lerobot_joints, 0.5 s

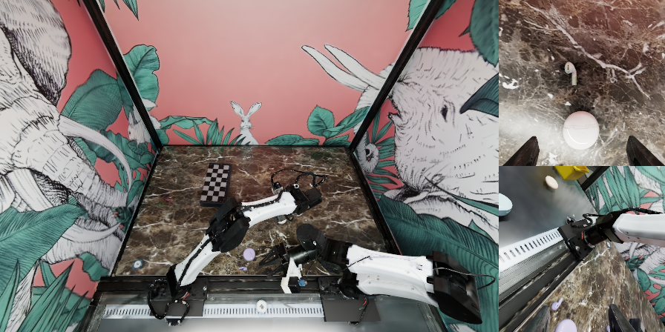R joints 61 57 19 9 -44 -70, 34 -4 151, -29 89 -35, 55 46 70, 49. L joints -62 134 117 -67 -25 -85, 285 -89 81, 42 11 -90, 39 -92 7, 74. Camera -121 62 880, 63 -1 -77, -1 -100 1
{"right_j1.pos": 60.7, "right_j2.pos": 57.0, "right_j3.pos": 18.8, "right_j4.pos": 9.0, "right_j5.pos": -43.6, "right_j6.pos": -69.7, "right_grip.pos": 53, "left_j1.pos": -61.6, "left_j2.pos": 133.8, "left_j3.pos": 116.8, "left_j4.pos": -66.7, "left_j5.pos": -25.5, "left_j6.pos": -85.3, "left_grip.pos": 79}

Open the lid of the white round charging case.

{"right_j1.pos": 62.1, "right_j2.pos": 57.7, "right_j3.pos": 17.7, "right_j4.pos": 14.3, "right_j5.pos": -44.9, "right_j6.pos": -74.9, "right_grip.pos": 52, "left_j1.pos": -62.6, "left_j2.pos": 140.8, "left_j3.pos": 126.1, "left_j4.pos": -74.9, "left_j5.pos": -22.5, "left_j6.pos": -88.1, "left_grip.pos": 79}
